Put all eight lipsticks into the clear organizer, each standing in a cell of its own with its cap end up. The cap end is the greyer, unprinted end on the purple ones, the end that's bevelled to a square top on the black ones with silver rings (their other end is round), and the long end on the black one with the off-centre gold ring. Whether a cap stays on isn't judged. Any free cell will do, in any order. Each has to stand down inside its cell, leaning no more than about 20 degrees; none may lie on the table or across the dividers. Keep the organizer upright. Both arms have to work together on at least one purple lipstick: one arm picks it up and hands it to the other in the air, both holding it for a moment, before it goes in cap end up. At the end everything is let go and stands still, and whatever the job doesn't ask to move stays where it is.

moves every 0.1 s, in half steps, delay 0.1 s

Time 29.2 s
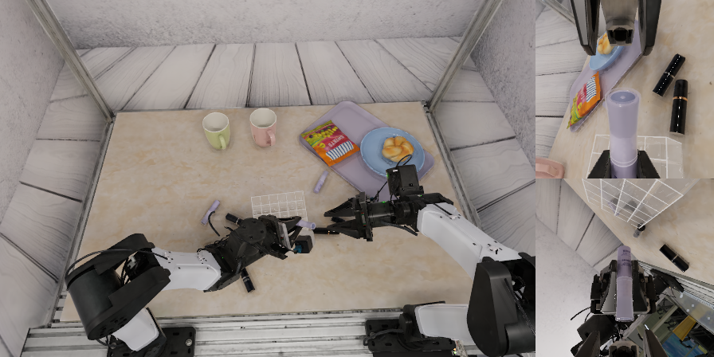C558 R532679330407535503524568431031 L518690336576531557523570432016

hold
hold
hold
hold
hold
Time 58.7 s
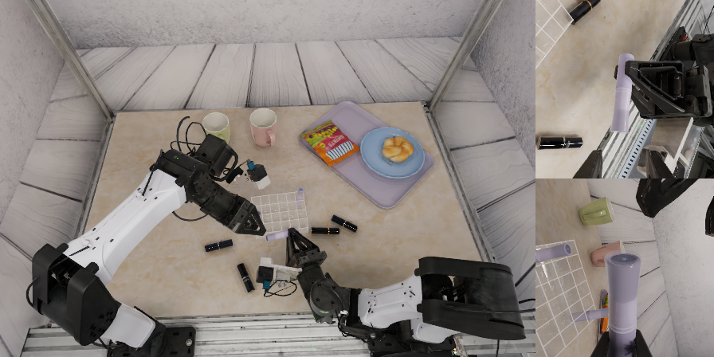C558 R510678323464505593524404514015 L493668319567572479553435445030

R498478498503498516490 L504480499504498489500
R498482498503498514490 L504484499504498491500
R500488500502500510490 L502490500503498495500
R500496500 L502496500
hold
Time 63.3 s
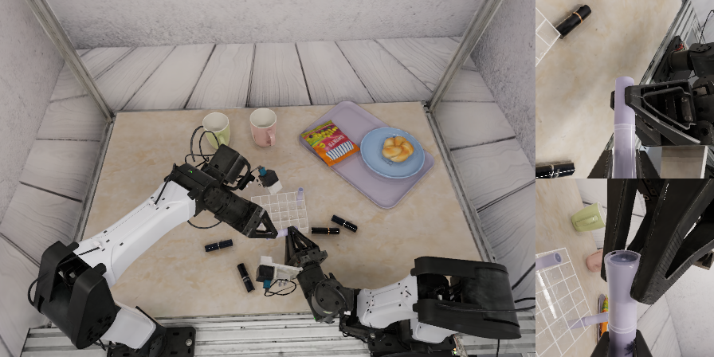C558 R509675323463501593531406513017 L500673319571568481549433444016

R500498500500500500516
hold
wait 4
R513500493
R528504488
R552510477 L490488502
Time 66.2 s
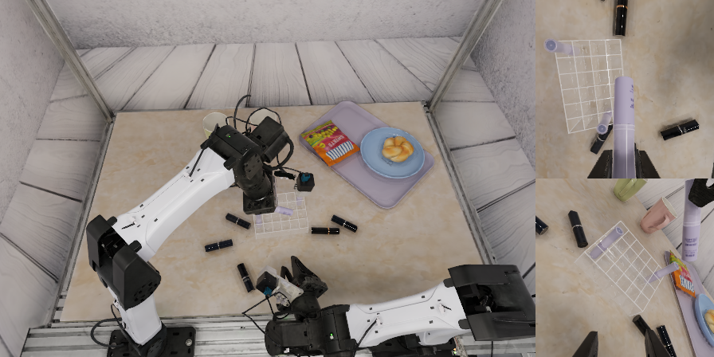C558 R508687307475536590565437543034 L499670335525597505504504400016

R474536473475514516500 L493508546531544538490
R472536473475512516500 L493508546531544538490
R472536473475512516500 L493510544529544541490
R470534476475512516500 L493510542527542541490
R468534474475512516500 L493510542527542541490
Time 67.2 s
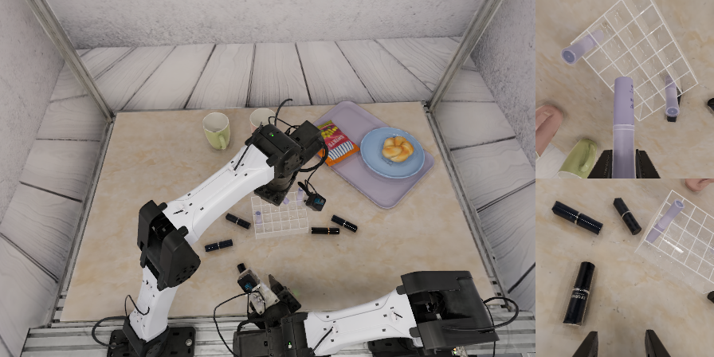C558 R494696299475557578582470548034 L501676350495596528449522417016

R478536484476512513500 L495508536524542544490
R487528488483510508500 L496502529520530535490
R488526492484510510500 L498502527519528533490
R489524494484510510500 L495504526517526533490
R487522497484510510500 L497504523517526531490
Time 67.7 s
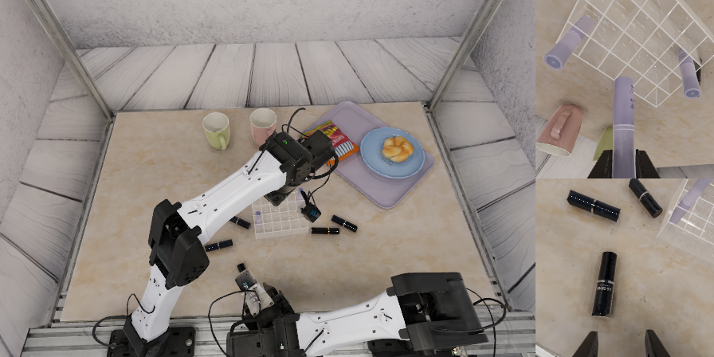C558 R491700296474565571586483548034 L501678354484591538429516431016

R487524499484510512500 L496510519516528536490
R487526499482512512500 L494514518517530539490
R490524500484510510500 L493514516514526538490
R496524501485510507500 L493512516513522534490
R498522500487508507500 L493510516513520532490
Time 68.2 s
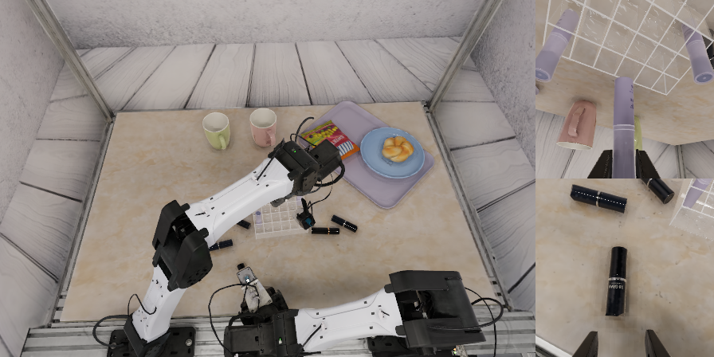C558 R489703295472570565589494545034 L502679356478586547417508445016

R500520500491506504500 L492508512512514526490
R502518502494506501500 L493506508510510520490
R507516503 L493502508507506515490
R509516504 L493500506507504513490
R509516504 L493498506506502511490
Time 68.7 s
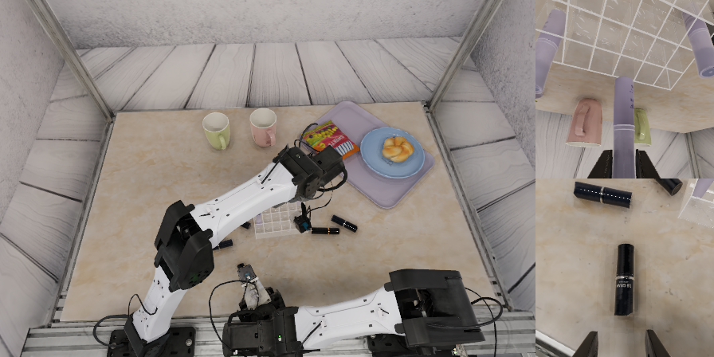C558 R487703294470572562590500544034 L502681357475582551413503451016

R509514504 L493498506506502511490
R509514504 L495500503506500509490
R509512504 L497502503504500507490
R507508503 L496504501
R505504503 L496504501
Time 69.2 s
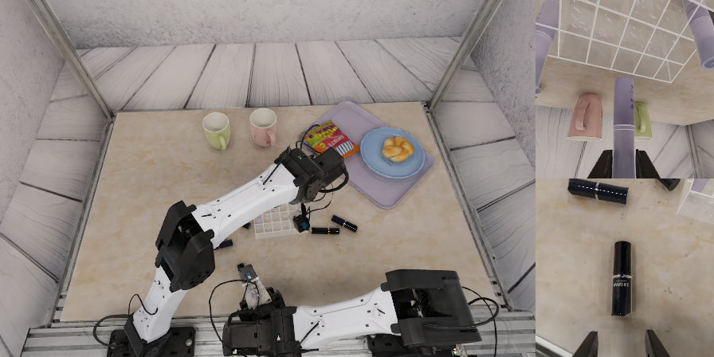C558 R488705295471573562591500542034 L501680357472580553412501452016

hold
hold
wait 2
R497504505502500498506 L497504497
R491510508502502500506 L497508497498500500490
R488514513 L499512496
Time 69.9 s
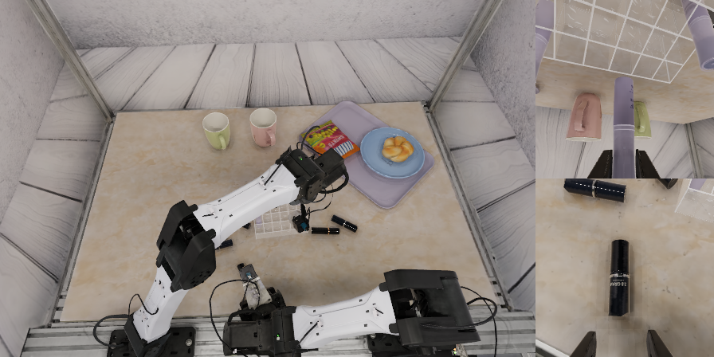C558 R488706295473573563591499542038 L501681357470579553412500452016

R483512516 L502510498
R479508517 L504510499499500496490
R477506515501498506500 L506508501
R478508513501496504500 L507508503501500494490
R480510512 L507510503501500494490
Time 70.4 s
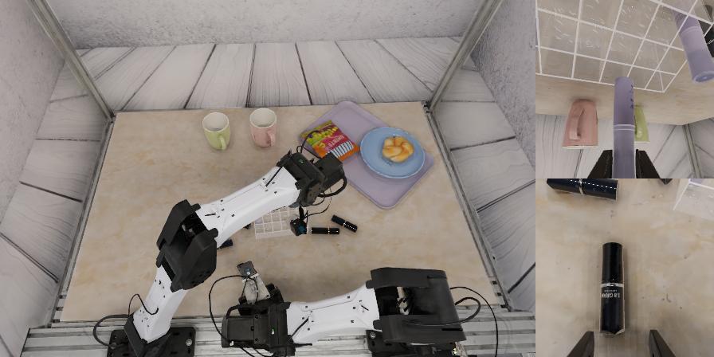C558 R488710298475573564592497539039 L500684357469579552413497452016

R480510510501494504500 L507510505503500493490
R482510510501494504500 L508506509505500493490
R483510508498494502500 L508506509505500493490
R483510506 L506508509503500493490
R483508506 L505512505500500492490
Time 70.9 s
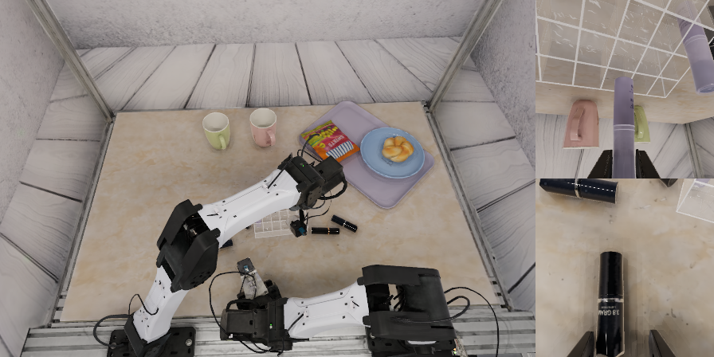C558 R487712301475573564592497539039 L500686357468578554412498452016

R482508504498496502500 L505512503501500494490
R482506502499496504500 L504514501499500494490
R482504502499496504500 L506514499498500492490
R482502500499494504500 L504512499498500492490
R484500499499494504500 L506514499498500492490
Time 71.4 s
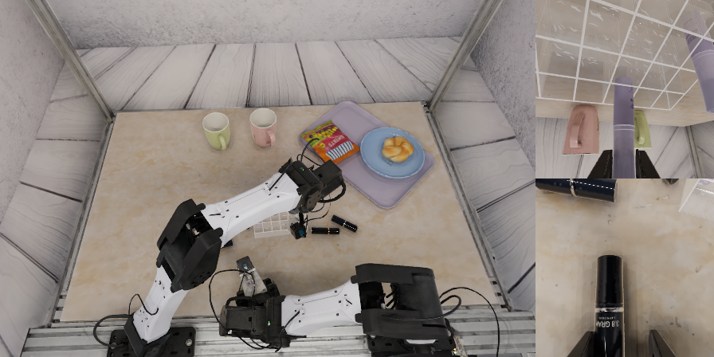C558 R486714303475573564592497539039 L500690357468578554412498452016

R485500499498494502500 L506512501498500492490
R487500499 L506512501498500492490
R489502498 L506512501498500492490
R489500496 L506506501498500492490
R489500496 L507502503498500492490
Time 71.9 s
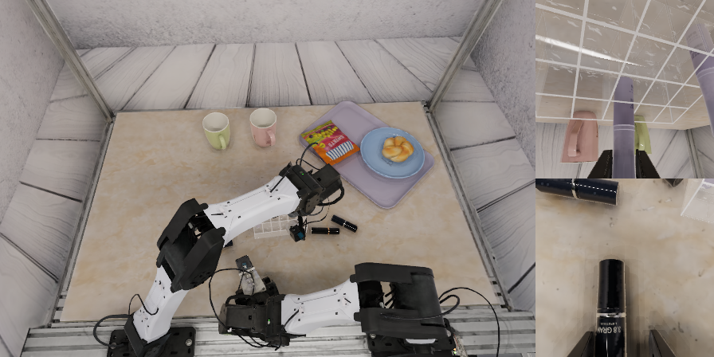C558 R485715303474573564592497540039 L500693357468578554412498452016

R489500496 L507498503498500492490
R491500498 L506498501499500494490
R496500499 L506498501499500494490
R496498499 L506498501499500494490
R498496500 L504498501499500494490
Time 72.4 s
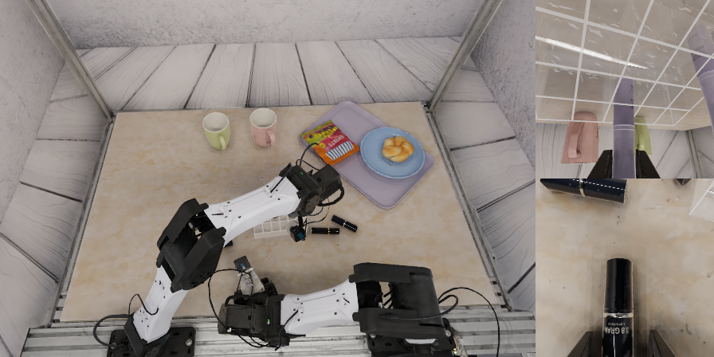C558 R484715303473573563591498541039 L500693357469578554412498452016

L504498501
L502498500
L500496500
L500496500
L498496500
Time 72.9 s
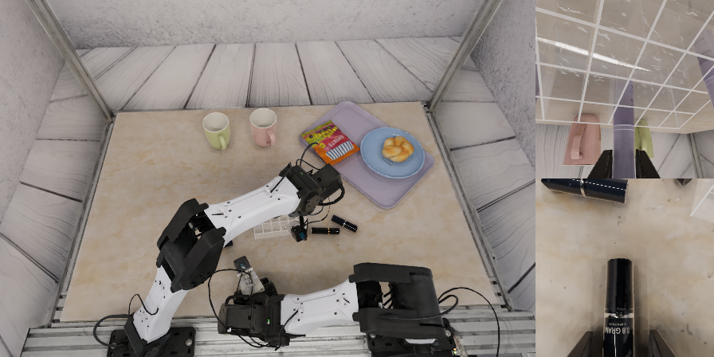C558 R484715303473573563591498542039 L501694357471579553412499452016

L498496500
R498498500500502502472 L498496500500498500520
R498498500500502502472 L498494500502500500520
R498498500500502502485 L498494500502500500516
R498498500500500502493 L498494500
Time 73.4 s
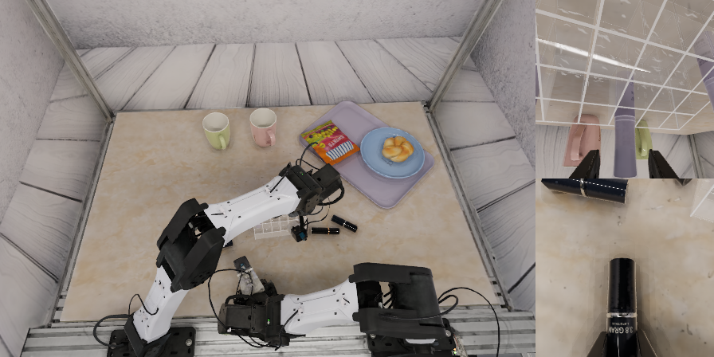C558 R484715303473573563591498542019 L501694357471580553412499452034

R498498500500500500493 L498494500
R498498500500500500493 L498494500
L498494500
L500494502
R500476500 L501474504
